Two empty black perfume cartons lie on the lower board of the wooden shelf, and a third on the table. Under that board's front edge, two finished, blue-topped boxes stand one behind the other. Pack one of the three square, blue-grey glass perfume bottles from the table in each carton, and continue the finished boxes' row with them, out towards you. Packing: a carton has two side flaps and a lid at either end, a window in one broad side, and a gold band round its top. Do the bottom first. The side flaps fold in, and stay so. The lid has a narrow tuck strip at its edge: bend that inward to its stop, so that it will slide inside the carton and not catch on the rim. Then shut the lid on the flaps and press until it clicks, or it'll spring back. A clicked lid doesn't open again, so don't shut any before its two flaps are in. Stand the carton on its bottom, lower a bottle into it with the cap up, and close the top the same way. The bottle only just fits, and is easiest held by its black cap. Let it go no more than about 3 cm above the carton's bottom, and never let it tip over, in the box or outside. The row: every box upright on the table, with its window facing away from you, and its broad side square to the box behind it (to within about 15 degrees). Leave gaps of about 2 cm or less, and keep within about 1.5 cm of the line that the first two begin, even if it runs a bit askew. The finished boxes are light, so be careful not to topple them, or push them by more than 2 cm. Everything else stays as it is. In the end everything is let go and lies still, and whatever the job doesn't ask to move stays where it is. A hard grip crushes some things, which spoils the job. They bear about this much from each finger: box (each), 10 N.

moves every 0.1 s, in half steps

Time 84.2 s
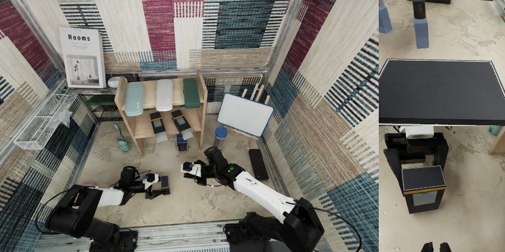C549 R496680329417553514509487599007 L469704327594529517518499402061

R631476483486550515500 L507444556500462522500
R631494476476548514500 L518464565492444527500
R628496471471546518500 L526482574487428531500
R623494464471544522500 L524484592489416530500
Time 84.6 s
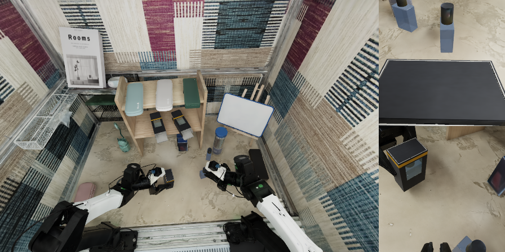C549 R521675328421547539540492591007 L474699333584543534537501407061

R627490476482548520500 L522480606496406522500
R633488489492552517500 L520476610502400518500
R584492491495530513500 L519480608507396510500
R526498485494504509500 L516478608514394503500
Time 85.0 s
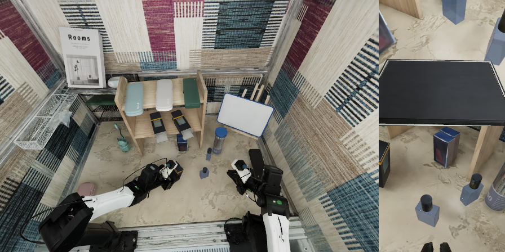C549 R544674329436543564570497571007 L482702343558554560569507428061

R479492476498482508500 L515468606523394491500
R477488484500484507500 L516456605532394483500
R483488490501488504500 L519450601541398475500
R485488493501490504500 L517448595546400471500
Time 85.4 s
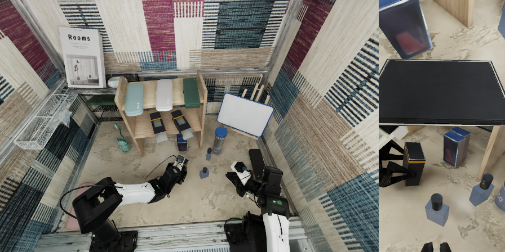C549 R542674327432542560566499575007 L488705355526549583592513463061

R489488495502492503500 L527454588547408466500
R494488499 L537458582544416462500
R498490501 L522456557536438468500
R499494503 L500454532526460475500
